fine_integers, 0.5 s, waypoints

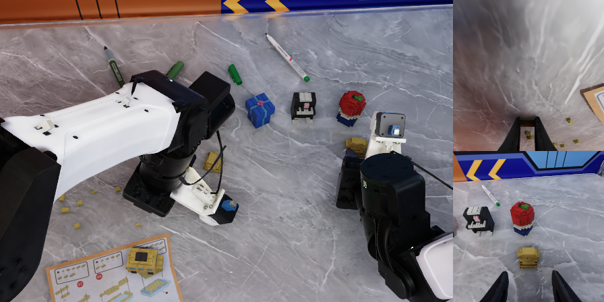R 397 -208 51, 90 -8 -42, -8 -100 1, 46. L 348 113 16, 9 25 -96, -92 38 1, 16. Camera -13 17 703, 54 -2 -84, -1 -100 2
39743,-20778,5099,26033,-1001,16659,4621,34833,11282,1558,-16157,24249,2281,1601

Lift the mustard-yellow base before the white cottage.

39735,-20783,5080,26034,-1004,16657,4682,34530,11159,1955,-16169,24434,2337,3046
